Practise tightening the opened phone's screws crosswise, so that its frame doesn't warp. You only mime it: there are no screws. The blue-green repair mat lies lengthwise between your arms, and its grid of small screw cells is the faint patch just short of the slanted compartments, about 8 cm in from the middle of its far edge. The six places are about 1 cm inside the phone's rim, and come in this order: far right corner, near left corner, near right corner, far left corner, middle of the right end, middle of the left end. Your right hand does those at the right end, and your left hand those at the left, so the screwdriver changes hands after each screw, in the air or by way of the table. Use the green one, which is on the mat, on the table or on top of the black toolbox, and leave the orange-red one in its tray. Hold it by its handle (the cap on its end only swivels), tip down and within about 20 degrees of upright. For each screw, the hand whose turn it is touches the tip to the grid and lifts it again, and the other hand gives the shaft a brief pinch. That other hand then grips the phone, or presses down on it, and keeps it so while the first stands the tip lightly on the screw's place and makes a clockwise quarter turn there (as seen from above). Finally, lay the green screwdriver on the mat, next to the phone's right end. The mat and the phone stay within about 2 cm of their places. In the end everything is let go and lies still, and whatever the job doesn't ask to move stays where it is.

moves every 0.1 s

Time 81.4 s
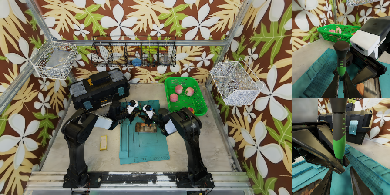C551 R489708381414519547548500588038 L493698381587526543545498411011

R500498500500500501462
R500499500500500501462
R500499500500500501483
R502499502
R502499501
R501499501
hold
R501499501
R502499501
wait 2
R501500500501501500537
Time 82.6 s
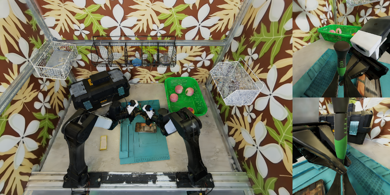C551 R488708381414519547548501588008 L493698381587525543545499411011

R502500500501501500537
R509497493500499499525
R516497486499496499500
R530506472494496493500 L495495501501490500491
R541511463490496489500 L490488502502479499491
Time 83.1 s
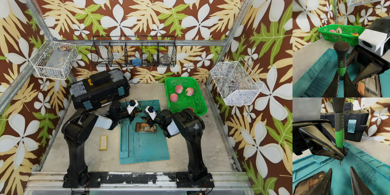C551 R495709377416522549550501587038 L492699381585526546548498412011

R548510448483496478500 L481486495502463498491
R551508437477496470500 L475480489503451497491
R538508443480495469500 L469482481503441499491
R527521452482496471500 L461489477501434501491
R516544465481497479500 L456496474501432502491
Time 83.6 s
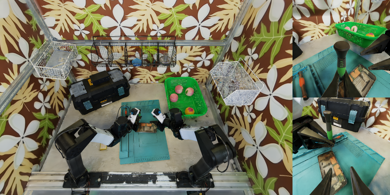C551 R511703364426548546550495586038 L491697369553530580584499445011

R509548479484499487500 L452503471501430504491
R503533486490498494500 L455508470502436505491
R500520489493498497500 L462506470504442505491
R498510490496497499500 L474505483505459503491
R497506491497497499500 L480514493503475504491
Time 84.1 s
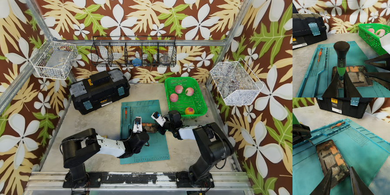C551 R513711362431558543551498586038 L490698357504530595600499496011

R497506491497497499500 L477516499501485506491
R497506491497497499500 L481511500501490506491
R498506492496497500500 L487502501502493504491
R499506493496498500500 L489499501502494503491
R499505494497498500500 L490499501502494503491
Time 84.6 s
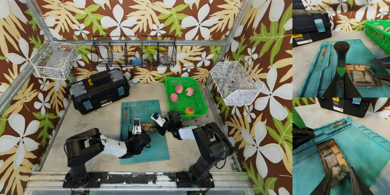C551 R512712360430559541550499587038 L487702356497531595600501503011

R499503496 L490499501502495504491
R499501497 L492500501502496503491
R500501498 L494501501502497503491
L496502500501498502491
L498502500
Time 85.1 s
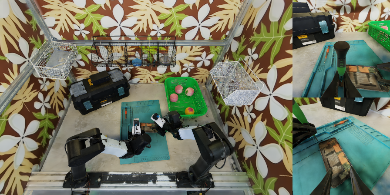C551 R512713359430560539548500588038 L485701357492529595600504507011

hold
hold
hold
R500502503
R499504504502501501500
R498508504 L499504500
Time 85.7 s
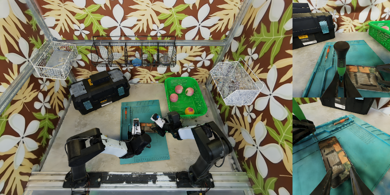C551 R512715359430560538548501588038 L485701357492529595600504508011

R498509504 L497507501
R500511501500501500500 L496511501500501500491
R502513498498502498500 L496514500
R503511497497502498500 L495515500
R504511496496502497500 L497514500500501501491
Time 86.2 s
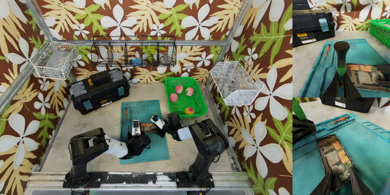C551 R512718359429559538548500588038 L484705357492529595600503508011

R504511496496502497500 L498511500
R504511496496502497500 L498509500499502501491
R504511496496502497500 L498507499498503502491
R504511496496502497500 L497507498496505503491
R504510496496502497500 L500505499497508502491
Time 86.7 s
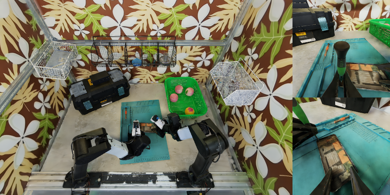C551 R512718359429559538548500588038 L484707357493528596600503507011

R504510496496502497500 L503503500497511501491
R504510495496502497500 L506501499498517501491
R504510495496502497500 L510500499498522500491
R504509496496502498500 L511499497498528500491
R503509496496502498500 L513498495499533500491
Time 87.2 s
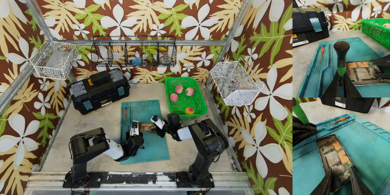C551 R512718359429559538548500588038 L485707357509528595599502490011

R503508496496502498500 L513498492499536500491
R503509496496501498500 L514498490499539501491
R504509496496502498500 L514499487499540501491
R503508496496502498500 L513500484500541501491
R503508496496502498500 L512502481499541501491
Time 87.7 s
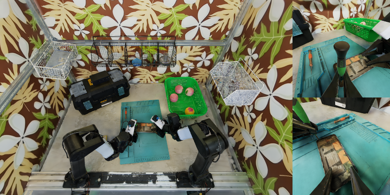C551 R512718359429559538548500588038 L485707357544529585589500454010

R504509496496502498500 L511503478499542501491
R503508496496502498500 L512507478497542502491
R503509496496502498500 L512512477496542503491
R503508496496502498500 L510512475496542502491
R504509496496502498500 L508513472495542502491
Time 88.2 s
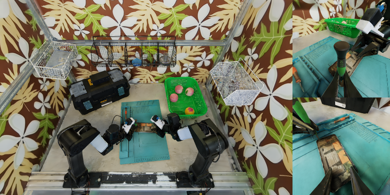C551 R512718359429559538548500588038 L486707356574529561564498423010

R504509496496502498500 L506513471494541501491
R503509496496502498500 L504512470494541500491
R503509496496501498500 L502512470493540500491
R504509496496502498500 L501511470493540499491
R504509496496502498500 L500509471493537498491
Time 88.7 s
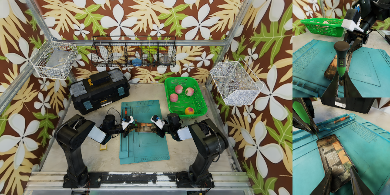C551 R512718359429559539548500588038 L487707355591529528530496405010

R504509496496501498500 L499508472493535497491
R504509496496502498500 L498506475493529497491
R504509496496502498500 L498505477493525497491
R503508496496502498500 L499503480494519497491
R503508496496501498500 L499502483495515497491
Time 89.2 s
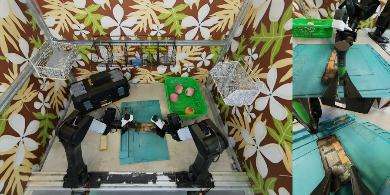C551 R512718359429559539548500588038 L487706355596528504506495400010

R504508496496502498500 L501496485497510497491
R503508496496502498500 L502491487498508497491
R504509495495502497500 L503482489498506497491
R504510494494502497500 L504473490498505496491
R503502495495501498500 L511453502501501495491
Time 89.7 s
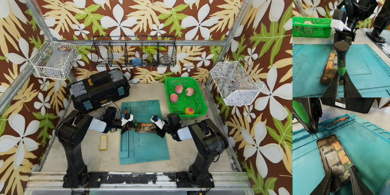C551 R512718359429559539548500588038 L487705355596528502504492400010

R501493496495500499500 L518435514506496493491
R500478495494498499500 L529443530507490493491
R500462493494497500500 L534461539506485495491
R499437495499490505500 L528485533503487497491
R495411503507483513500 L520502523500490500491
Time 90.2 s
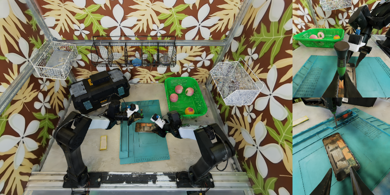C551 R513711356430565530545507589038 L496692366595525517518499402010

R497401514516475524500 L509504512499495500491
R503403517521469532500 L505498505
R488430516517472527500 L505491501502501497491
R467450516514477521500 L505490499502502497491
R460466507511483514500 L505490498502503497491
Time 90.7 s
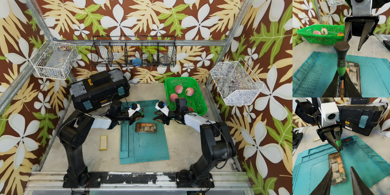C551 R511692365412544518523508597038 L497695369594528522524497403010

R467470505511489510500 L505490497503503497491
R483468507511495508500 L505490496503503497491
R491467510511497508500 L504493496502503497491
R493468510511497507500 L502495496501503498491
R494469509511497507500 L501497497
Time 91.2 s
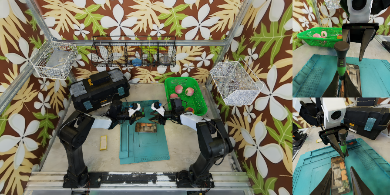C551 R506692364410542514519508598038 L498693369595525521522499402010

R494469509511497507500 L500499498
R494469509511497507500
R495472507509497506500
R496479504507498504500
R498486501504499502500
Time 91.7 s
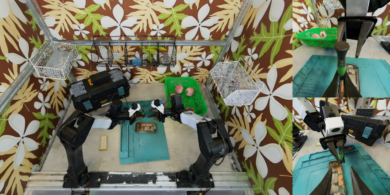C551 R504686366408536514516502599038 L498693368595525519520498402010

R500492499
R500495499
hold
hold
hold
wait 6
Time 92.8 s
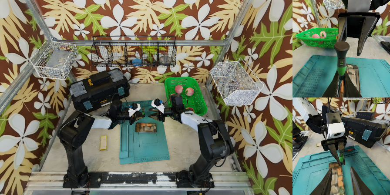C551 R504684366407535515516500599038 L498693368595525519520498402010

hold
R494504505
R488506508499502500500
R478507510
R471510512
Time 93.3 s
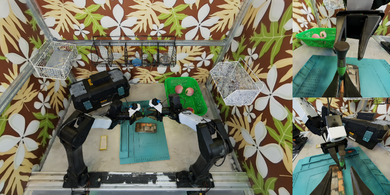C551 R500684366407535514515501599038 L498693368595525519520498402010

R475507510500502500500
R481502507501501500500
R492500506
R497502507
R499505506
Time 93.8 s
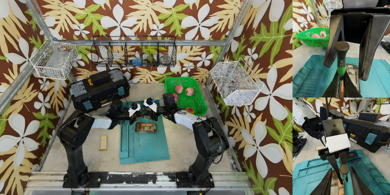C551 R494683366407535514515501599038 L498693368595525519520498402010

R500506505
R500506505
R500506505
R500506504
R500505503
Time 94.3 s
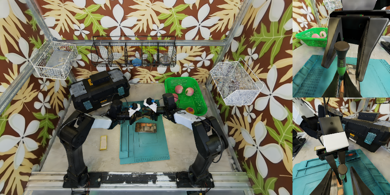C551 R493684367407535514515500599038 L498693368595525519520498402010

R500503502
hold
hold
hold
hold
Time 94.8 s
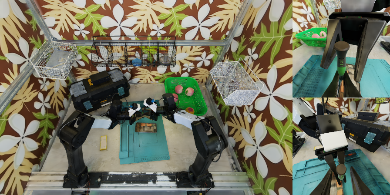C551 R493684368407535515516500599038 L498693368595525519520498402010

R501500500500500500461
R500500500500500500461
R500500500500500500483
R500500499500500500488
R501500500500500500488
R501500500500500500488
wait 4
L499499500500500500529
